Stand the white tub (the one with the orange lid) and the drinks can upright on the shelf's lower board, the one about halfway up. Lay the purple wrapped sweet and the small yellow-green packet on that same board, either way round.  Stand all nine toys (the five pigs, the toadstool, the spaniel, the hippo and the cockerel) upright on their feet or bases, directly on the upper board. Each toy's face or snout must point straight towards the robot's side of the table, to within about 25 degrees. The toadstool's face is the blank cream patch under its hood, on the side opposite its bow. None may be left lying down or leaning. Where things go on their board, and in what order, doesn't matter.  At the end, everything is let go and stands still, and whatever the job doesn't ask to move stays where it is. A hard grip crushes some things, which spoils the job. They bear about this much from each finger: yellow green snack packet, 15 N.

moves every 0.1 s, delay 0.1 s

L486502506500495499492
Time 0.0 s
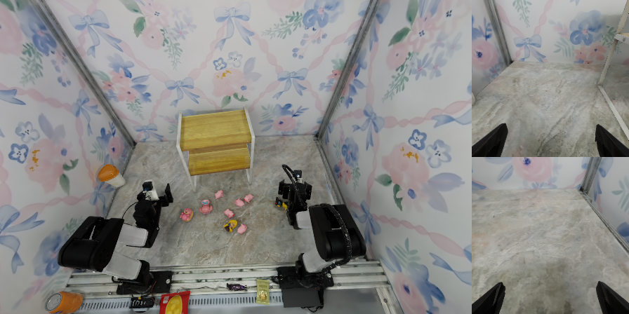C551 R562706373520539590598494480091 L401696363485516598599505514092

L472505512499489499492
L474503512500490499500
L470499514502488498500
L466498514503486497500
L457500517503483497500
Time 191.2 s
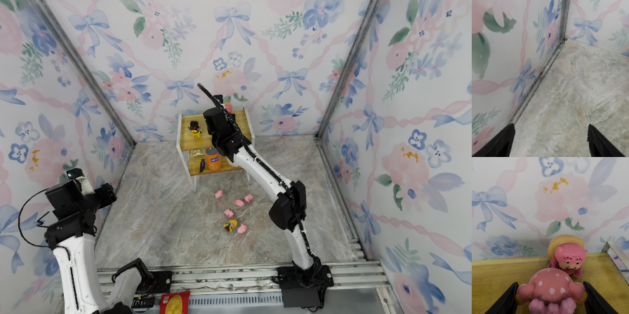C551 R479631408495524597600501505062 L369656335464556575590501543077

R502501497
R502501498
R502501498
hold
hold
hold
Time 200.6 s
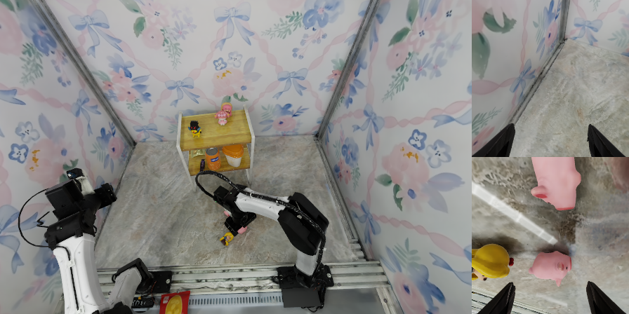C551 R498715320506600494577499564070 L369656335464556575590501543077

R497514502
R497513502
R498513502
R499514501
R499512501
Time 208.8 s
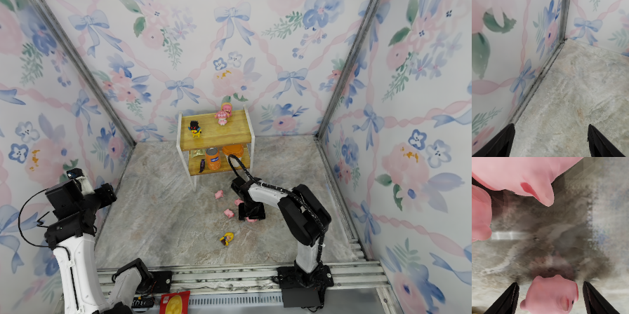C551 R509723332502600493600499502063 L369656335464556575590501543077

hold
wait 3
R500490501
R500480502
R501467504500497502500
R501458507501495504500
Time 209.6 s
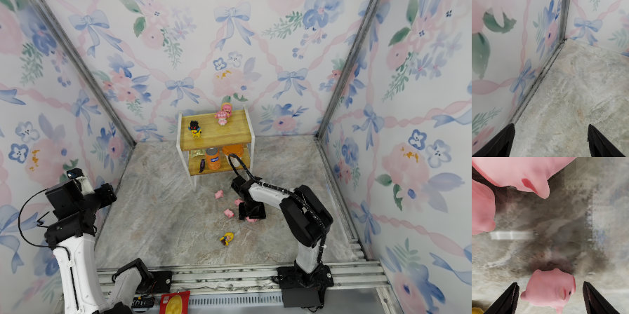C551 R509720332501600494600499502063 L369656335464556575590501543077

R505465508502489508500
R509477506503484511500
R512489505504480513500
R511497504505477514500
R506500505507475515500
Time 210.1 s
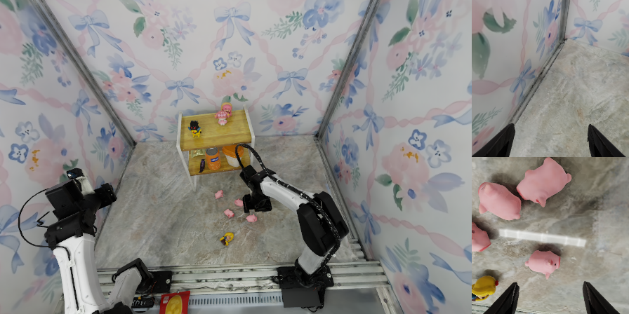C551 R513709336490599498599511513063 L369656335464556575590501543077

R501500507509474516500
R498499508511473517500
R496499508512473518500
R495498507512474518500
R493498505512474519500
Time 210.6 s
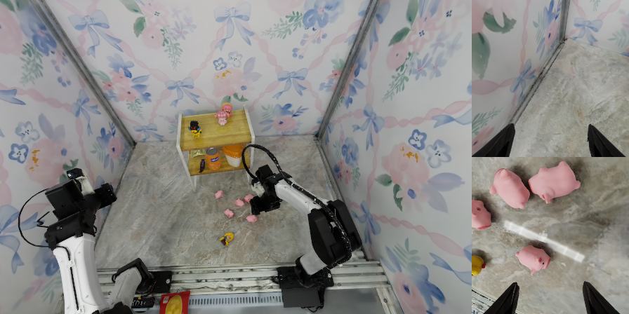C551 R517709337472596500589525538063 L369656335464556575590501543077

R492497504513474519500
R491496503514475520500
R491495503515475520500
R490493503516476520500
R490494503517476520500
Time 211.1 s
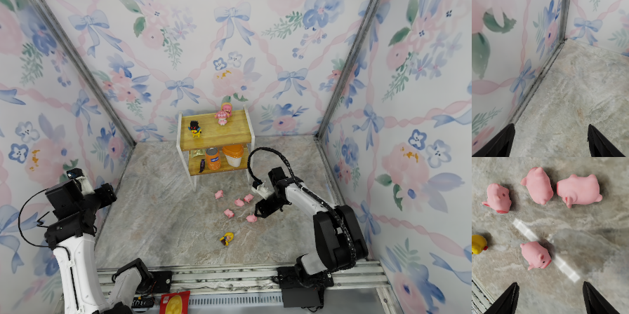C551 R518710336453588501570536561063 L369656335464556575590501543077

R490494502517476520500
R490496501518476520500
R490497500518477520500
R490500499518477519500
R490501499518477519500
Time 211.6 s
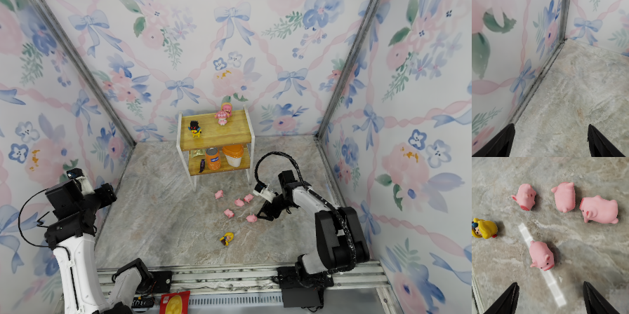C551 R518709335436577502546536581063 L369656335464556575590501543077

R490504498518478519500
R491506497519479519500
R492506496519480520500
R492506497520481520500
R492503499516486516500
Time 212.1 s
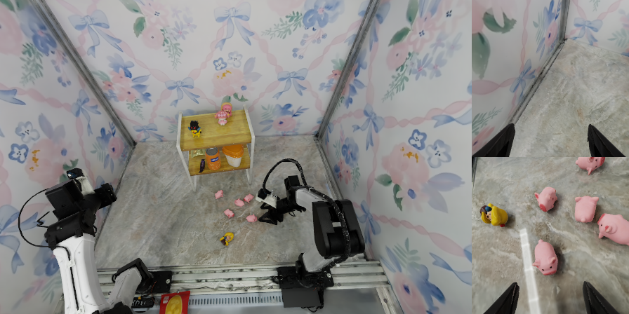C551 R518712334422563499520526594063 L369656335464556575590501543077

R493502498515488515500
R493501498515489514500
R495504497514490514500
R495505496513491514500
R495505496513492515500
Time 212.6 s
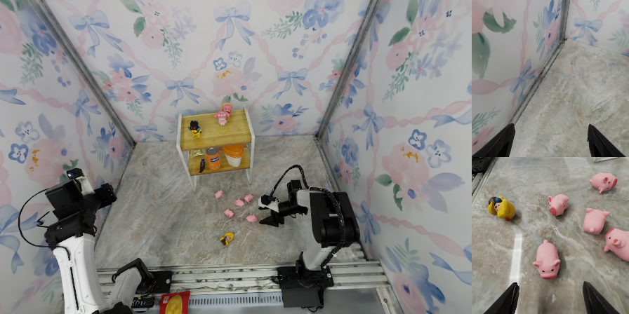C551 R518715333415552498505512599063 L369656335464556575590501543077

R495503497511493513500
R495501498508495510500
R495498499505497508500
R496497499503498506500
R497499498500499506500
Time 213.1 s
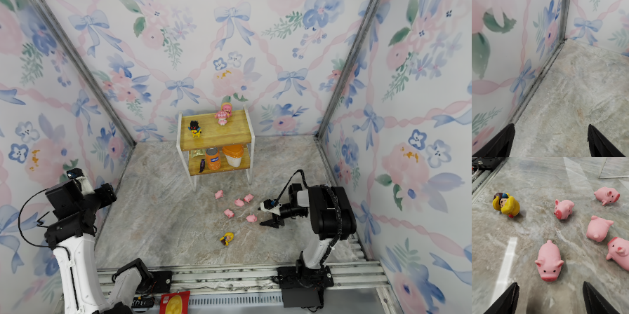C551 R517716332411545498498501600063 L369656335464556575590501543077

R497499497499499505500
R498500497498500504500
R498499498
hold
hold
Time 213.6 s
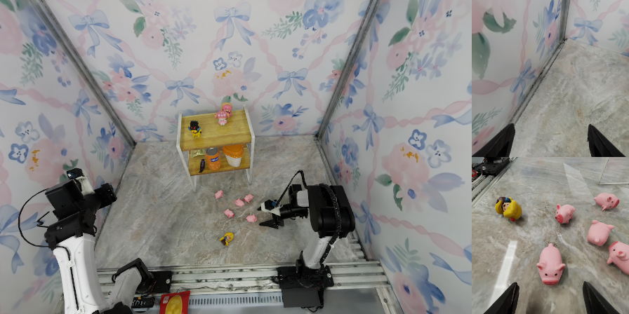C551 R517716332409541497497500600063 L369656335464556575590501543077

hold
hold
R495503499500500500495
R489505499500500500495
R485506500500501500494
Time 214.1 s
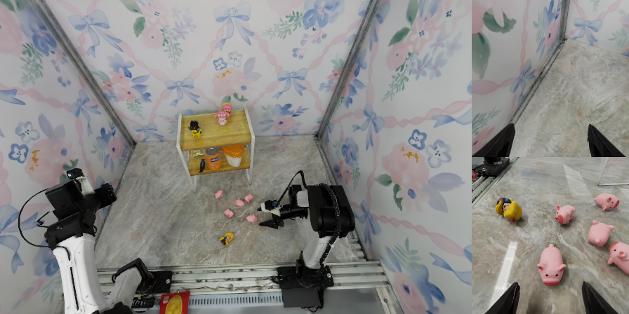C551 R516717331409541497497501600060 L369656335464556575590501543077

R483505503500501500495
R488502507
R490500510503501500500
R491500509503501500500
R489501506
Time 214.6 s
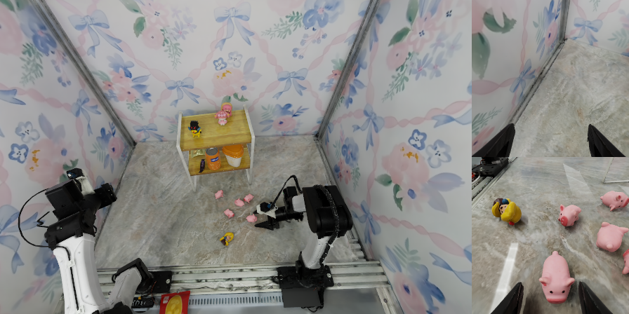C551 R512719331409540497498502600054 L369656335464556575590501543077

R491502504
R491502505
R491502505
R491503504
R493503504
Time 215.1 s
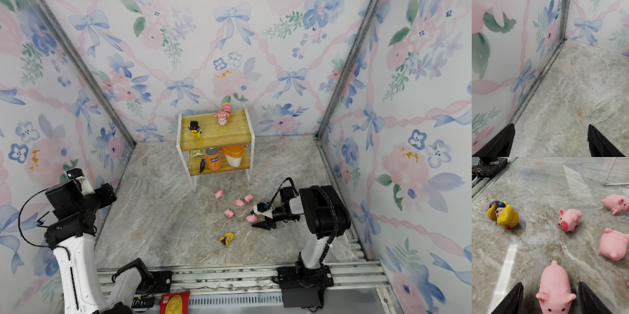C551 R508720331408540497497502600054 L369656335464556575590501543077

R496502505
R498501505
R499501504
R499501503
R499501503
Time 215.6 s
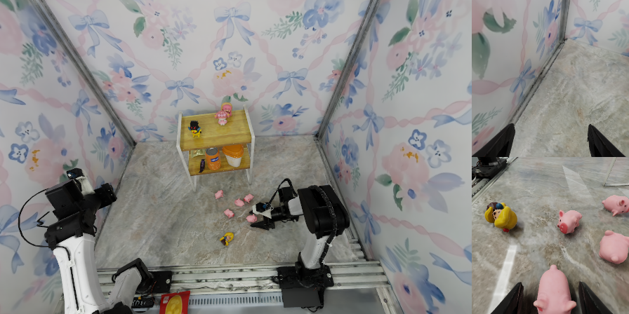C551 R507720331408539497498502600054 L369656335464556575590501543077

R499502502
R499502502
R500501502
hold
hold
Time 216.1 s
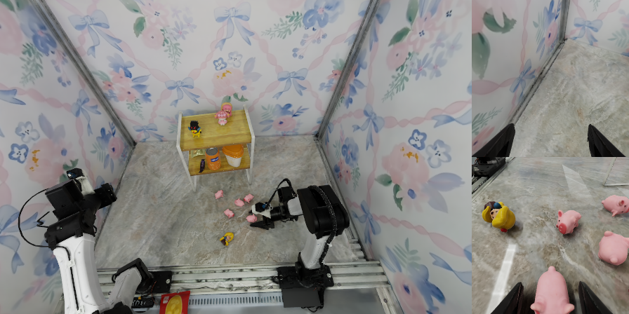C551 R507720331408540498498501600054 L369656335464556575590501543077

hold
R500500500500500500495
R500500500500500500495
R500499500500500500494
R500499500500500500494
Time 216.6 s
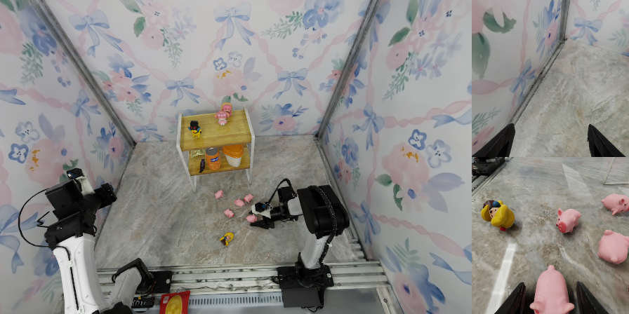C551 R507720332409541498498501600049 L369656335464556575590501543077

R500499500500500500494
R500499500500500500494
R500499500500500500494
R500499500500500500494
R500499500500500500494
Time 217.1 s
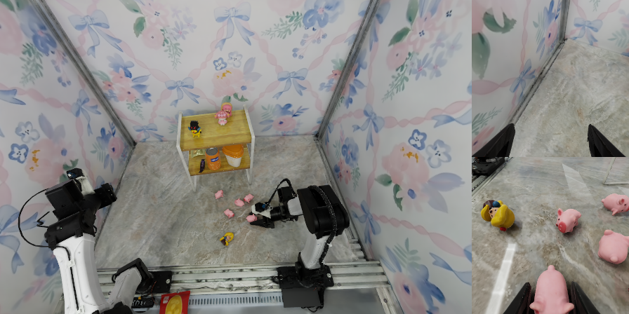C551 R507720332409541498498501600038 L369656335464556575590501543077

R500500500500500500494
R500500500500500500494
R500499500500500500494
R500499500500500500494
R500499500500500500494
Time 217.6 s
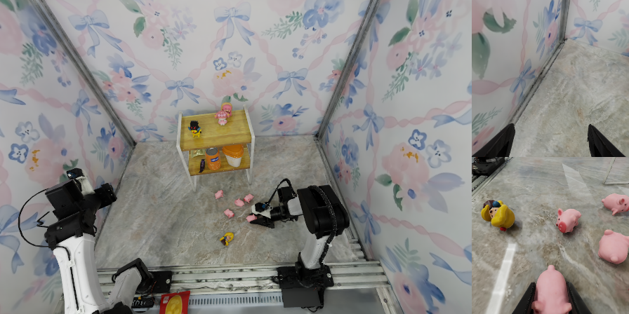C551 R507720331409541498498501600027 L369656335464556575590501543077

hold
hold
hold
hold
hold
